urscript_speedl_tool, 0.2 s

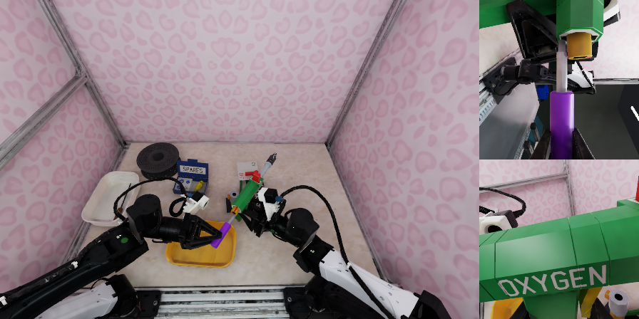R 31 586 327, -85 2 53, 53 19 83, 45. L -44 547 214, 99 10 -10, 10 -99 -6, 19. Camera 828, 2 75 66, 100 -3 0

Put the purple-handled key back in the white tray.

speedl(in_tool([-0.001, -0.002, 0.000, 0.00, 0.00, 0.00]), a=5) # right
rq_move(255) # right
speedl(in_tool([0.006, -0.053, 0.001, 0.09, 0.06, -0.13]), a=5) # left
rq_move(255) # left
